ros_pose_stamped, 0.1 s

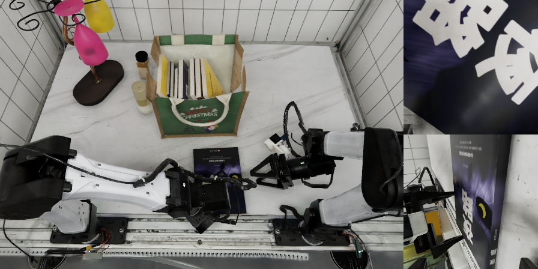R 140 -162 52, -8 91 -40, 1 -40 -92, 74. L 68 10 15, 21 -16 -97, -75 -66 -5, 92. Camera -118 0 752, 49 0 -87, 1 -100 0
right_pose: {position: {x: 0.1402, y: -0.1616, z: 0.0522}, orientation: {x: -0.836, y: -0.027, z: 0.030, w: 0.547}}
right_gripper: {position: 0.0744}
left_pose: {position: {x: 0.0681, y: 0.0098, z: 0.0154}, orientation: {x: 0.901, y: -0.414, z: 0.128, w: 0.029}}
left_gripper: {position: 0.0919}

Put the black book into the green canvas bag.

right_pose: {position: {x: 0.1501, y: -0.1617, z: 0.0520}, orientation: {x: -0.834, y: -0.028, z: 0.033, w: 0.550}}
right_gripper: {position: 0.0742}
left_pose: {position: {x: 0.0948, y: 0.0098, z: 0.0163}, orientation: {x: 0.895, y: -0.426, z: 0.130, w: 0.025}}
left_gripper: {position: 0.0917}
